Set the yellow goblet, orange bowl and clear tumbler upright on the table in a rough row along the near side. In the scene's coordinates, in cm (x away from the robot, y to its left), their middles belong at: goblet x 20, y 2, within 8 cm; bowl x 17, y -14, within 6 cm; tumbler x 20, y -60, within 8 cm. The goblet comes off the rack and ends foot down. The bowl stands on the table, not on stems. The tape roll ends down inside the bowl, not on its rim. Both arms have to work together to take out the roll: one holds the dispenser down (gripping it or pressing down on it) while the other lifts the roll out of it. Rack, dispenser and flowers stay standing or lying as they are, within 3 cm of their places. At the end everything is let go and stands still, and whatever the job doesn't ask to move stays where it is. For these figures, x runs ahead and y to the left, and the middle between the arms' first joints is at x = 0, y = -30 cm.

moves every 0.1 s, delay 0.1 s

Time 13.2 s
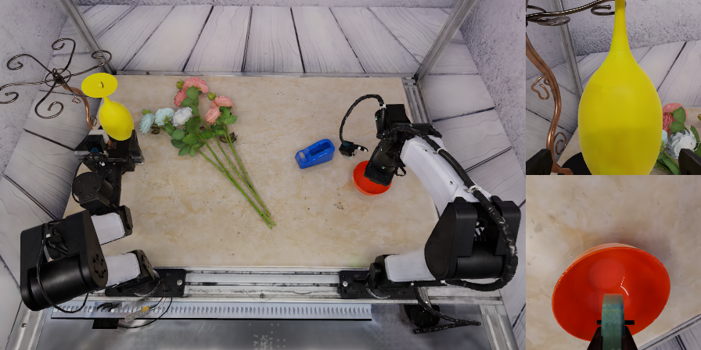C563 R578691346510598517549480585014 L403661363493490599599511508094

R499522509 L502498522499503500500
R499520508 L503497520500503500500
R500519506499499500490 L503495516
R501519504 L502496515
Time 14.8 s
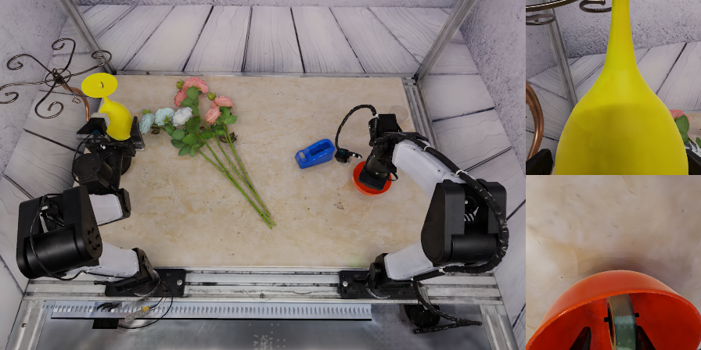C563 R578701348510598516547481586034 L403660373496491599599511505075

R494471483498502500500 L500500500500500500460
R491471478501503500500 L500500500500500500460
R485483473503502500500 L500495501501500500460
R482496473504501500500 L500491502502501501490
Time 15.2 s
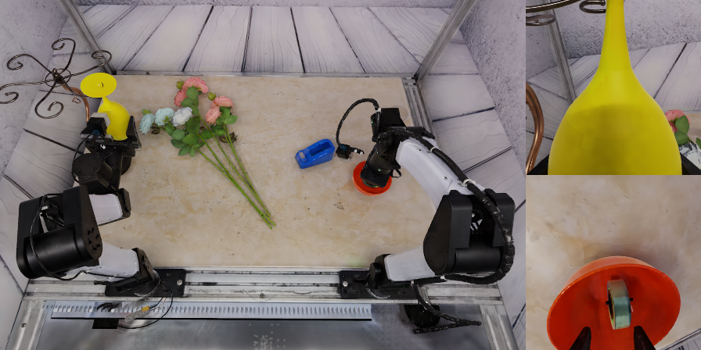C563 R575692346509598520547478585034 L403660373496491599599511505076

R488515474500501499500 L501489500503501501490
R495526478497502498500 L502488498503500501490
R501525487497503498500 L502490493
R503522492498503498500 L502490490503500501490
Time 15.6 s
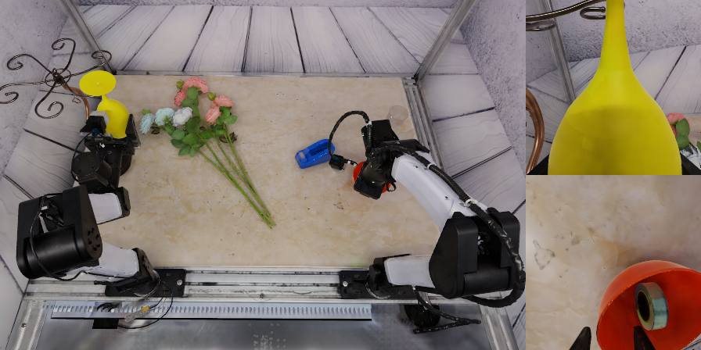C563 R572697338508598517546481587034 L404658373497489599599512505076

R503515496499502498500 L500494487502499501490
R503510496 L498501486500498500490
R503506496500502498466 L495502486500497500490
R503505496500502498466 L492501486500496500490
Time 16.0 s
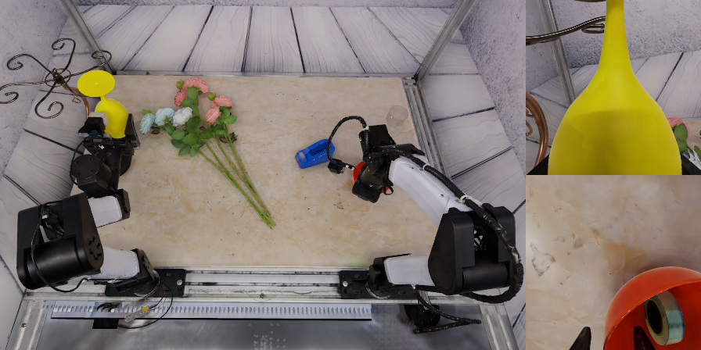C563 R572699339508598517546481587014 L404656371497486599599512505076

R503505494499502498487 L488502488500495500490
R502505494 L486503489500495500490
R502503492498502499500 L483503492499494500490
R503502491497501499500 L482502494500494500490
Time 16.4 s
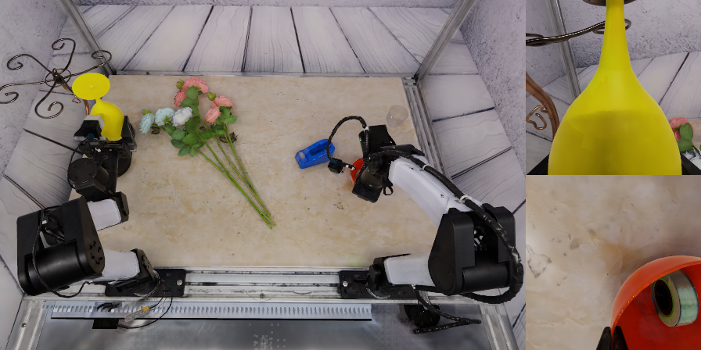C563 R572700339509598518547480586004 L401656369493486599599512509076

R503497491497501499497 L481502499499495500490
R503492489496501498497 L480502504499495500490
R502486492497501499497 L484501505499496500490
R502480497499500499497 L490500503
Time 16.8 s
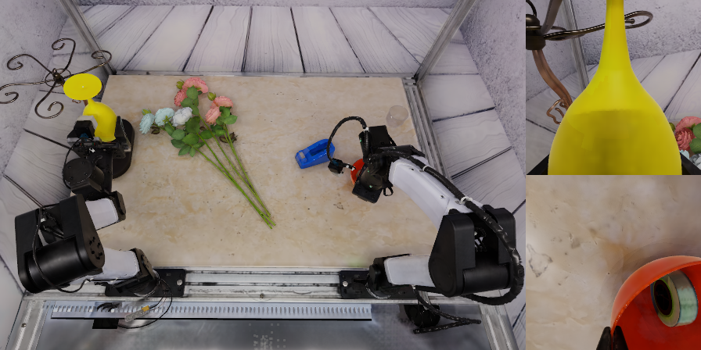C563 R572699337509598516548481586004 L396656370489487598598512513076

R501480501 L494500499
R500482505 L494502499
R500486505503500500497 L494501499
R500488505503500500497 L494502499
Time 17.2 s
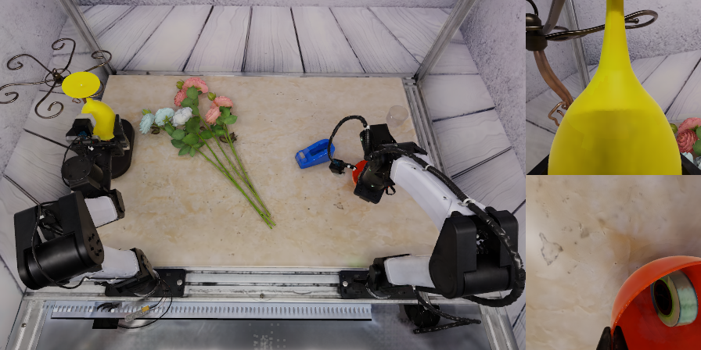C563 R572697336510599514548483586004 L396656370488487598598512513076

R500488506504500500497 L495501499
R500488507504500500497 L497501499
R500489507504500500497
R500493505
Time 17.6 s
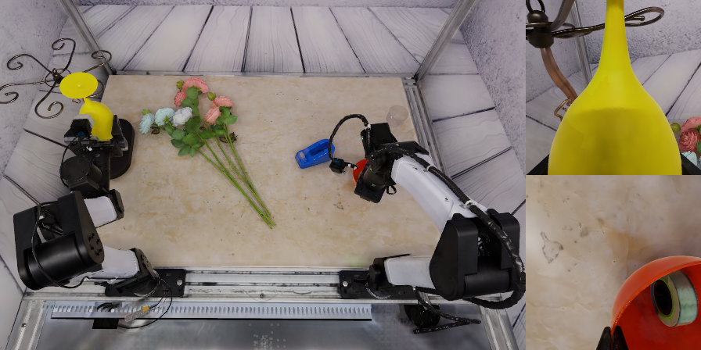C563 R572695337509598516548481586004 L395656370487487598598512514076

R500498502
R501500500
hold
R486494493499494499497 L496499507
R473489486499488499497 L492500514
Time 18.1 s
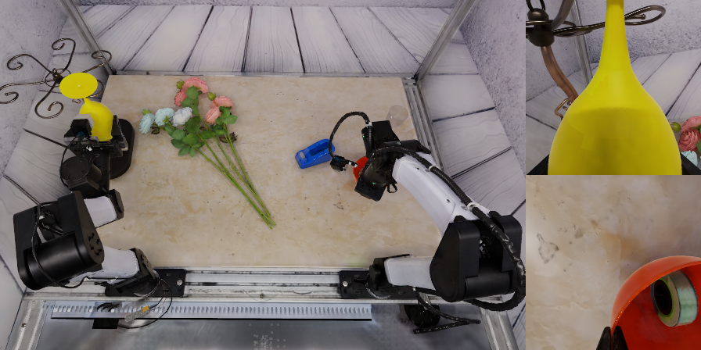C563 R572694337510598517547481586004 L394656370487487598598512515076

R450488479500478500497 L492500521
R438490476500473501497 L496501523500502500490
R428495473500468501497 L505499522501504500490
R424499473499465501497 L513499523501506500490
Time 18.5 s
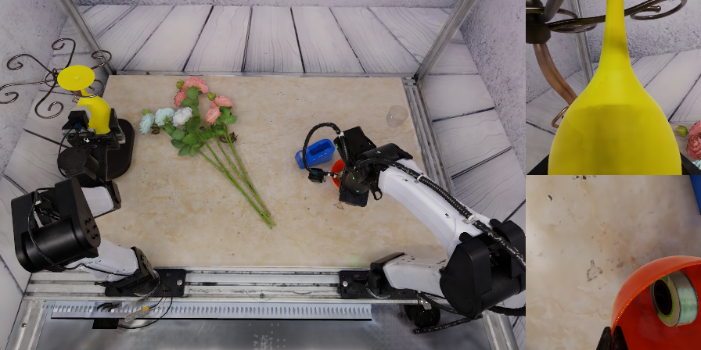C563 R552690330504598520517479596004 L391656377487488598598512515076

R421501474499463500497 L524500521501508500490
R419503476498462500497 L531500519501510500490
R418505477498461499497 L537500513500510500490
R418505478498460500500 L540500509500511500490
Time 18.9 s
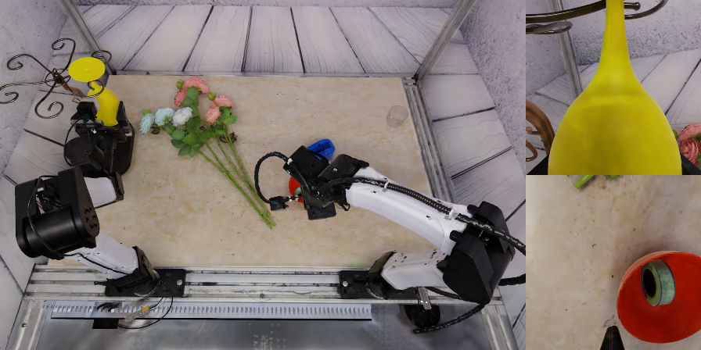C563 R525689322496598521475479594000 L398657383495488599599512506076

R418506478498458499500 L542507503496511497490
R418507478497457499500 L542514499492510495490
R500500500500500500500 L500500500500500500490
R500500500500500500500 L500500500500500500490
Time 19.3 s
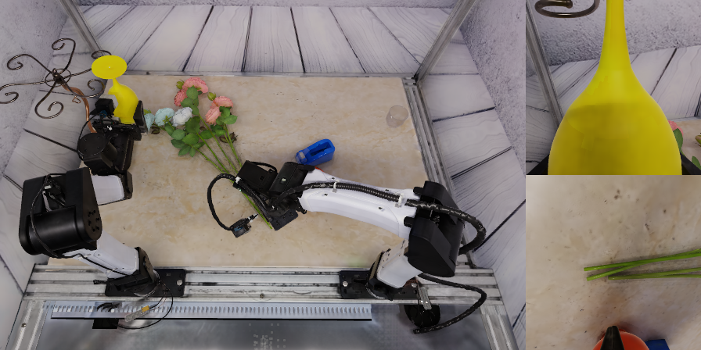C563 R500689316487597518442478578000 L410658385506492599599511495076

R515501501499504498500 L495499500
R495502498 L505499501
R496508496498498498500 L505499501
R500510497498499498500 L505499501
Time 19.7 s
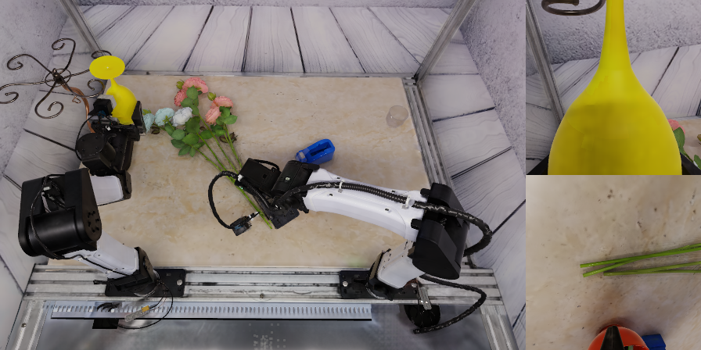C563 R504687318488597520446477581000 L407658384503491600599511498076

R500509498498499498500 L505499501
R500509498498499498500 L505499501
R500509498498499498500 L505499501
R500507498 L503499501
R500504498 L502498500
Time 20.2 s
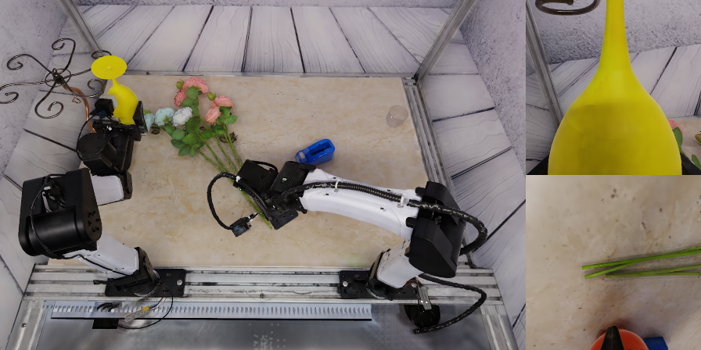C563 R504688318490598519446478581000 L408659385504492600599511497076

R500502498 L500498500
R501502498 L500498500
R501502498
R501502498
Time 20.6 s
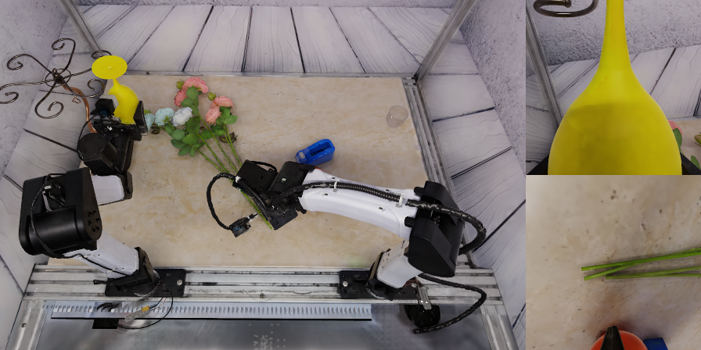C563 R504688318490598519446478581000 L408658385504491599599511497076

R502502499
R501501499
hold
hold
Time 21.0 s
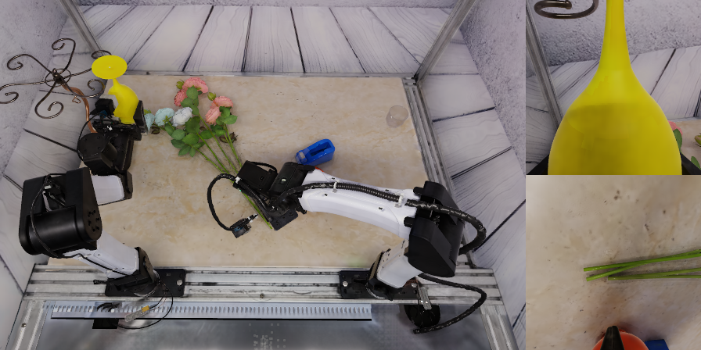C563 R504689317490598519445479581000 L408658385504491599599511497076

hold
R514500505499508500534
R527500510499515500534
R543499515499522500522
R553494522500528502500
R556491522501529502500
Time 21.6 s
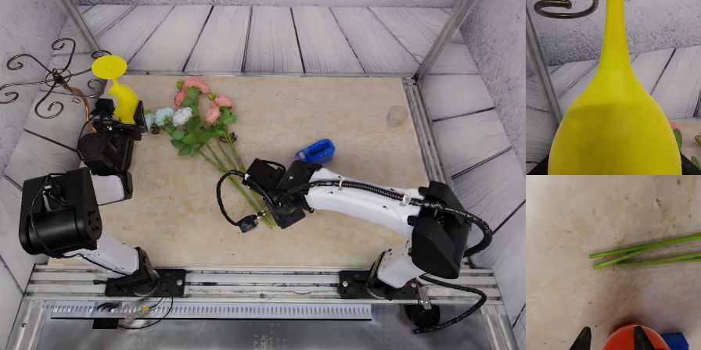C563 R514691321494598518458481589034 L408658385504491599599511497076

R556493520501528502500
R547495515501524501500
R541496512501521500500
R525496507501513500500
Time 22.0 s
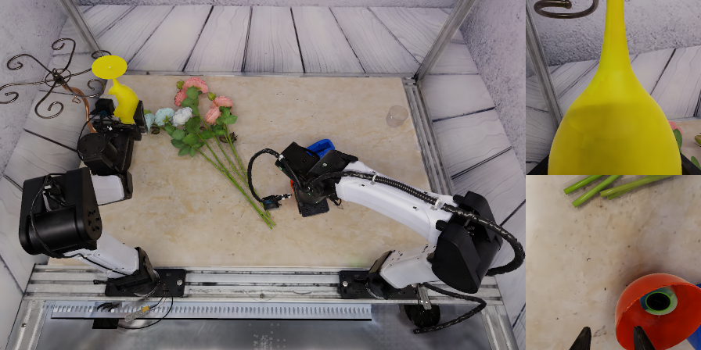C563 R530690326497598519482481597034 L408658385504491599599511497076

R515496504501508500500
R508496501501505500500
R506496501501504500500
R506496501501504500500
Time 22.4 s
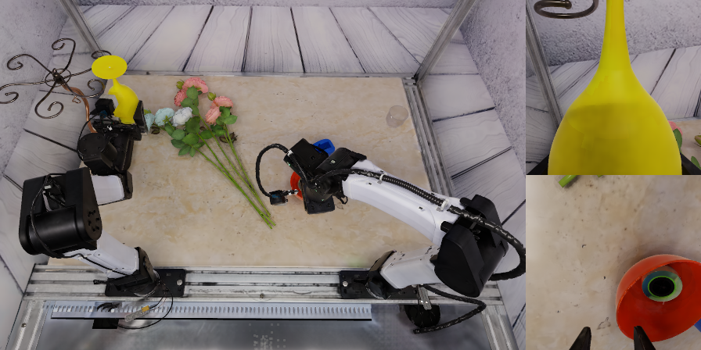C563 R532690327498598519486481597034 L408658385504491599599511497076

R506496501501504500500
R506496501501503500500
R504497500
R502499500
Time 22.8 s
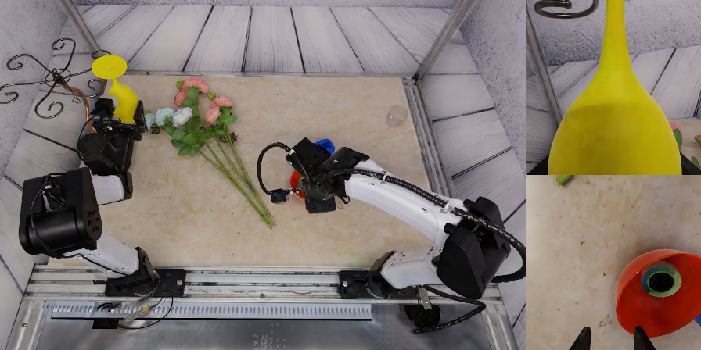C563 R533689327497598519489481597034 L408658385504491599599511497076

hold
hold
hold
R499508505502500500500
R497516510503501501500
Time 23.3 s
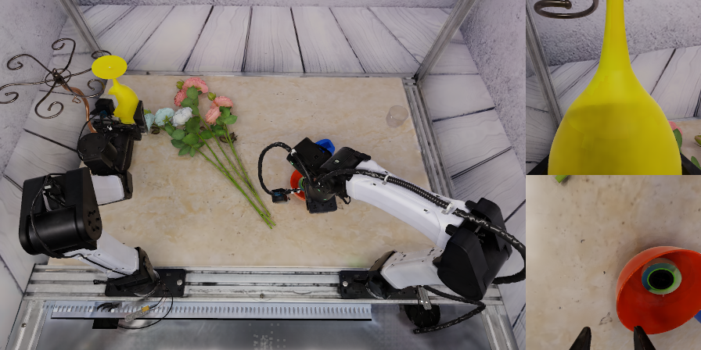C563 R533689327498598519489481598034 L408658385504491599599511497076

R498521512
R496522513
R495520512502500501500
R495518511
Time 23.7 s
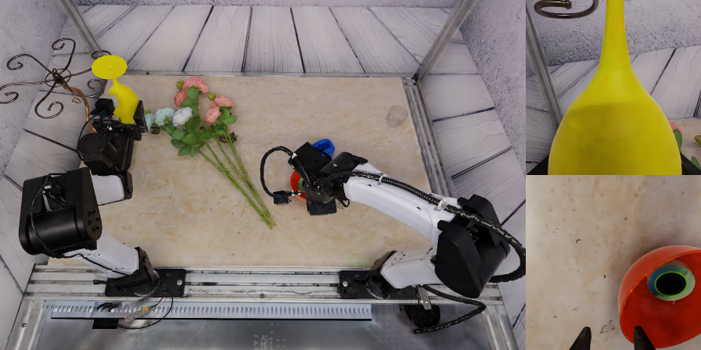C563 R535695328499598520491480598034 L408658385504491599599511497076

R496516509501499501500
R498515507500499500500
R497511505
R496507504
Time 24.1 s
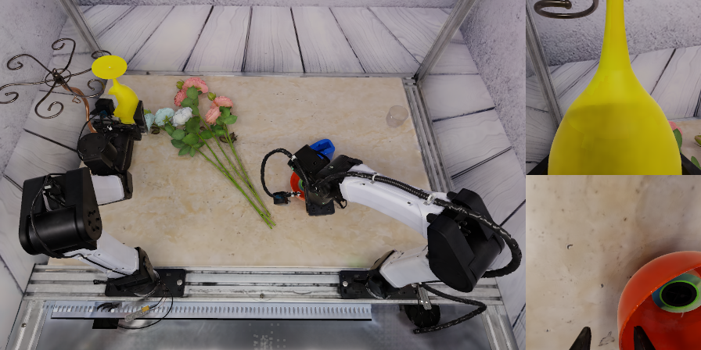C563 R535700329500598519493481598034 L408658385504491599599511497076

R496504504
R497503503
R497503502500498500466
R498503502500498500466
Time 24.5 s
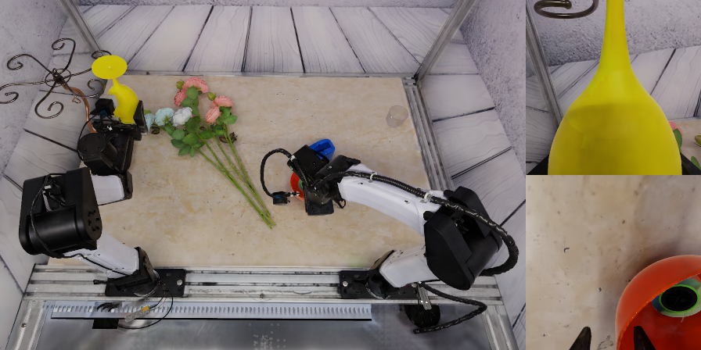C563 R535701330500598520492480598014 L408658385504491599599511497076

R498502501500499500487
R499501501
R499501501
hold
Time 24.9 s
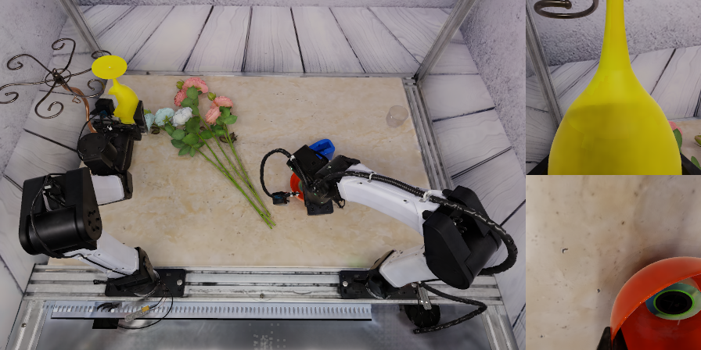C563 R535701330500598520491480598004 L408658385504491599599511497076

R500500499
R501499499499500499498
R502494497
R503490496498500498498
R500483499499500500498
R498476502501500501498
R496478503
R496482503
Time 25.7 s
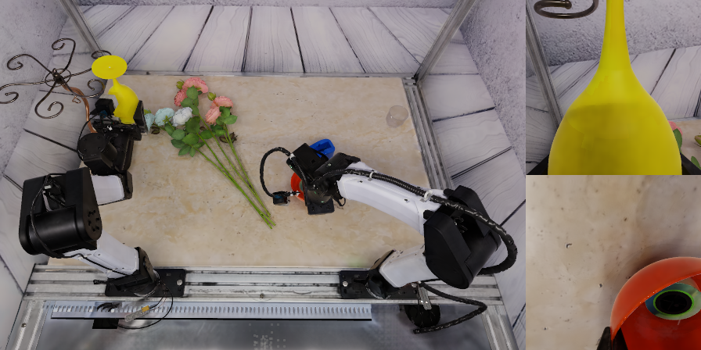C563 R535699330501598519491481598004 L408658385504491599599511497076

R498486502
R498486501
R497486502
R497487502502500502498
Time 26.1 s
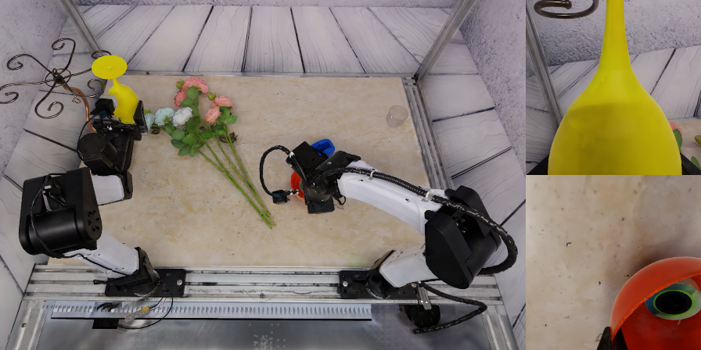C563 R535698330501598518490482598004 L408658385504491599599511497076

R497490502
R499495501
hold
hold
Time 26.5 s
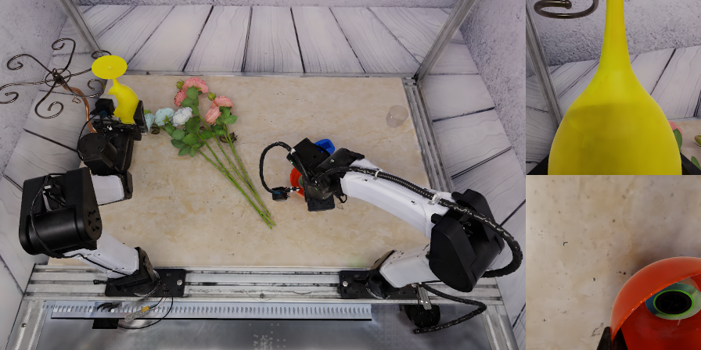C563 R534695330500598520491480598004 L408658385504491599599511497076

hold
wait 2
R487495495500494500498 L510507495495502497490
R476489490500487500498 L520515490491504495490
R455488484500478500498 L533522485484507489490
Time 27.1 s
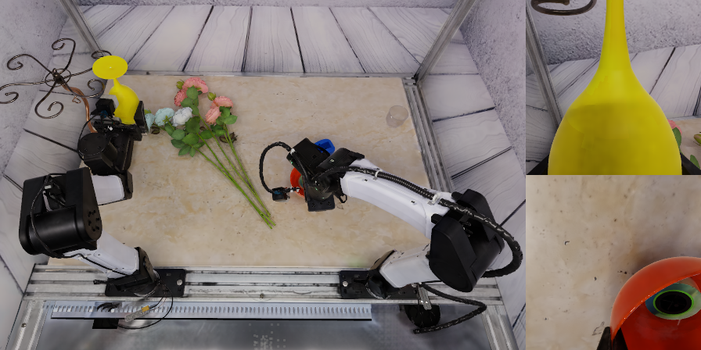C563 R532693329499598520487480597004 L410660385506494600599510495076

R442493479499471500498 L539525479479508485490
R434502475498466498498 L540523476475509479490
R432508473497464497498 L539525473472509475490
R430508474497463496498 L533529470470509472490
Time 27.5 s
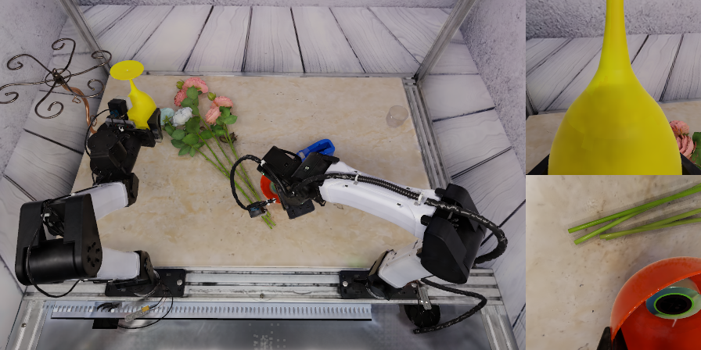C563 R511690322491598519456479587004 L423661379516509598599494485076

R429507475498462497498 L529530469469508470490
R429508478498463498498 L523527468470507467490
R430510479498464498498 L520519468472506466490
R436516483499470499498 L515511468474504465490
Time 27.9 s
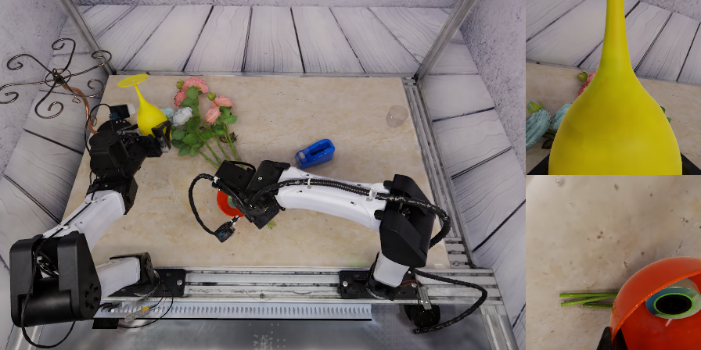C563 R486690316485598515427479565004 L429668370527529592591462485076

R442521486500475499498 L510506468475502464490
R462527489499482499498 L504504468476500464490
R477530492499488498498 L503503468477499463490
R492528494498493497498 L503502467477499463490
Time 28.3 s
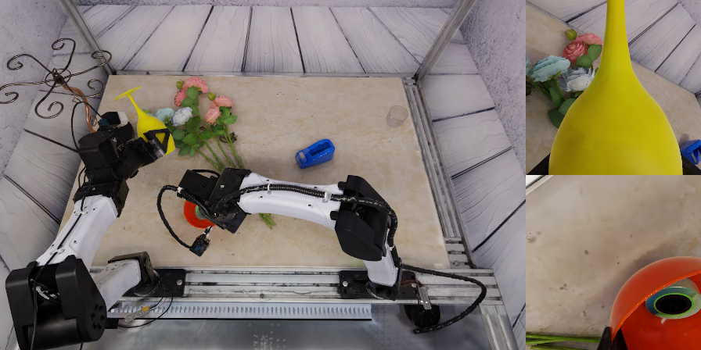C563 R471695313482598512415479548004 L429670362537539585574433499076

R497525496498496497498 L503500467478499463490
R498521496498498498498 L504497467479498463490
R499518496498498498498 L504497467479498463490
R500517495498498498532 L505496467479497463490
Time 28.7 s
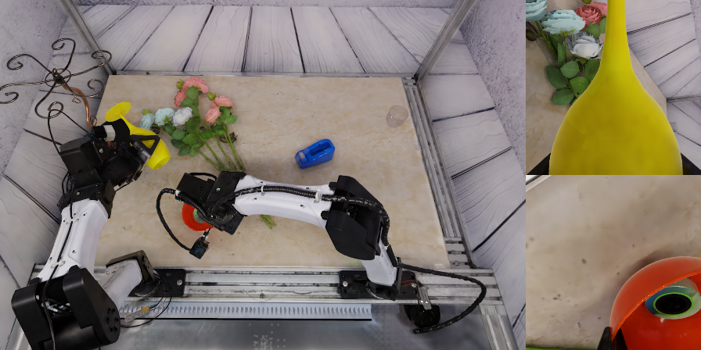C563 R470697314482598512414479546004 L426671354545543579548414519076

R502518495498498497532 L505495468480497463490
R503518495498499497521 L506494468481496462490
R504518494498499496500 L507494468481495462490
R511507492496500495500 L507493469482494462490
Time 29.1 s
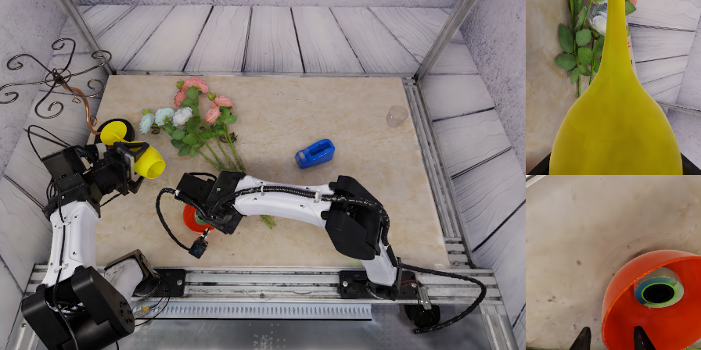C563 R470698314481598512414478546034 L423671347552542574516410540076

R516492490495501494500 L507492471483494462490
R523475495494505496500 L507492472484493462490
R528463500493508498500 L507492474485492461490
R538454515493512501500 L507493475484491460490
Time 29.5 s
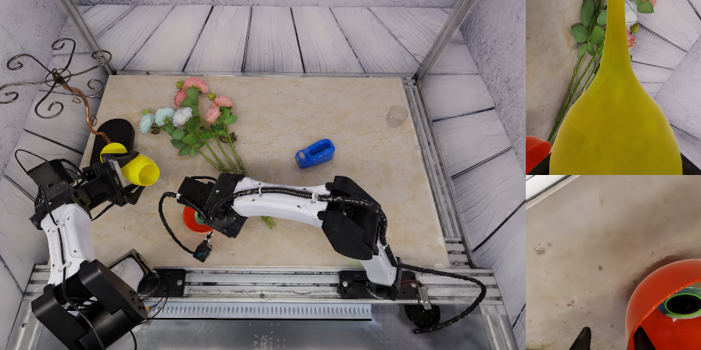C563 R474699311488599506413487547034 L422671340556537574483418554076

R547450529493516502500 L507495477484490460490
R559458542493519501540 L508496478485489459490
R566472544492519498540 L508495479486489459490
R570484541491518496540 L509498481486489458490
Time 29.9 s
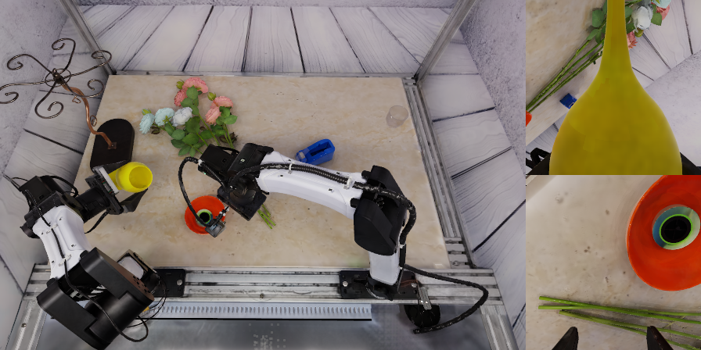C563 R489686324485599503424487564073 L419671335556531577453436560076

R571489538491516496522 L510501482485489457490
R571490536492516498512 L510502485486489457490
R570488535493515499500 L509502487487489457490
R570488534494515499500 L508504490489490459490
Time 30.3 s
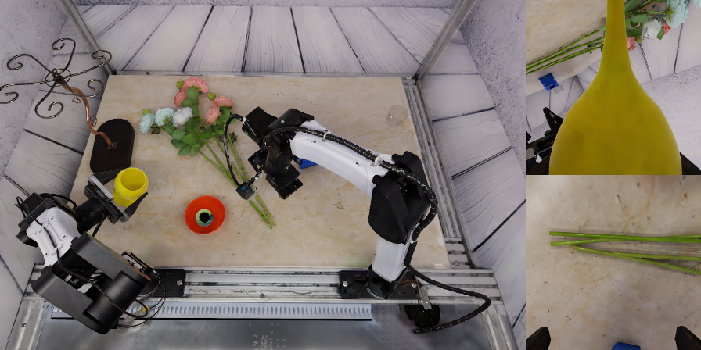C563 R511686340489599498439495579095 L419674331555525579430464561076

R569489532495515500500 L508504493490491461490
R570490530495515500500 L508505495493493468490
R570490529496514501500 L507506496495494474490
R571491528496514501500 L506507497498495481490
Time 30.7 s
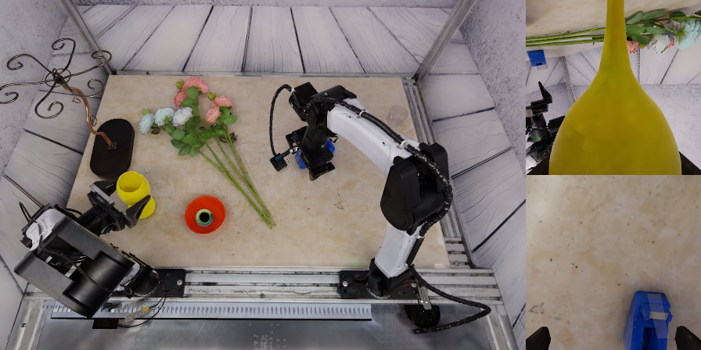C563 R534685353489599496457499590095 L419679330556520580420488559076

R570493529497514501500 L505507498499496485490
R570497527496515502500 L506505498500497486490
R570501524496515502500 L506506497499497487490
R570502521496515502500 L507505495498498489490
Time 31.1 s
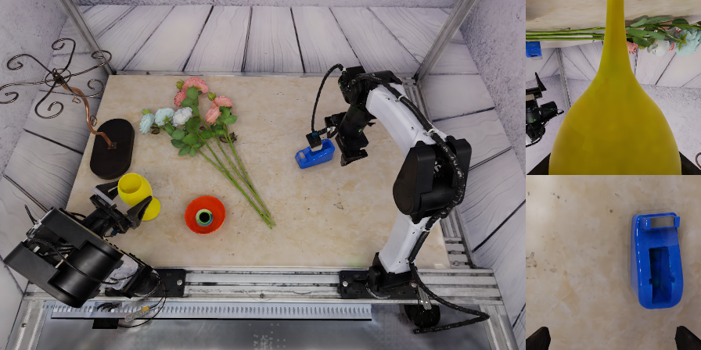C563 R558685364487599497475499597095 L419681330556514581418495557076

R570501520497515502500 L508505494497498492490
R564501517498514502500 L508505494497499493490
R560502514498513502500 L509505494496499494490
R547501508498510502500 L509505494496499494490
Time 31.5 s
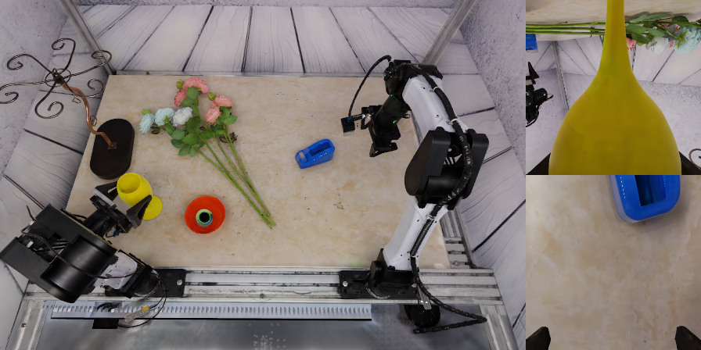C563 R581687372485599500494499600095 L419681331556512582418496556076

R538501506498508502500 L509505493496499494490
R521498500498505502500 L508505494495500495490
R509497497498502502500 L506504495495500496490
R501496494497501502500 L506504496495501496490
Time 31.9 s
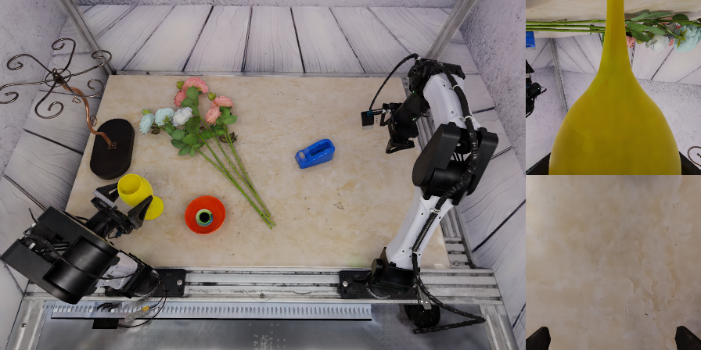C563 R591689375485599501501499600095 L420681330555511583417497555076

R500496495497500502500 L505503497496501497490
R500496495 L503503498497501498490
R500496495 L502502498
R500497495 L501502499
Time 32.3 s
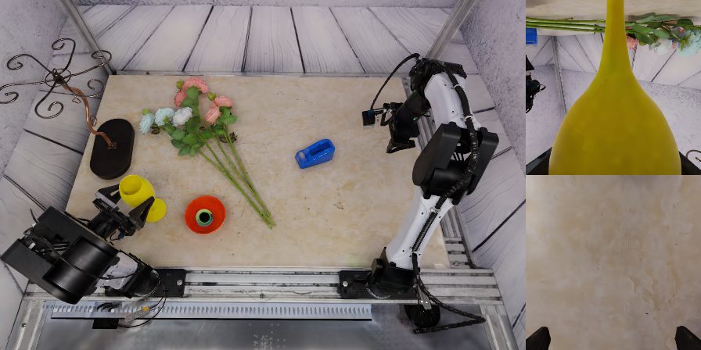C563 R591688375484599500500500600095 L421682329555511583417502556076

R500498496
R501499498
hold
hold
